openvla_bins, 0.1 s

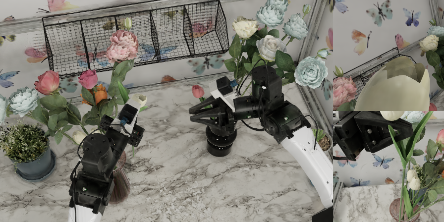R 71 8 1218, -99 14 4, -9 -80 59, 19. L -71 -16 1189, 42 -81 41, 88 47 2, 2. Camera 1460, 0 -58 -81

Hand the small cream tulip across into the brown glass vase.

128 129 129 127 128 127 56 124 128 130 130 120 120 0
